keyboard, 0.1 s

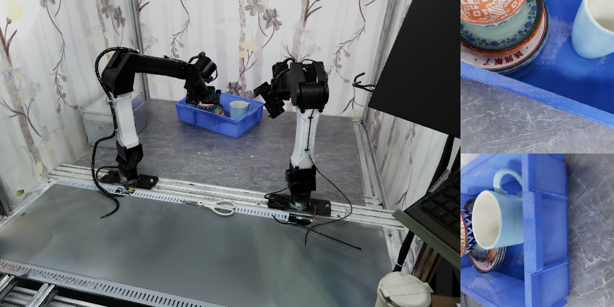R 137 566 1304, -32 65 69, 57 71 -40, 94. L -99 559 1314, 20 75 62, 97 -6 -24, 94. Camera 732, 0 52 85, 100 0 0

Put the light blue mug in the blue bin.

esc
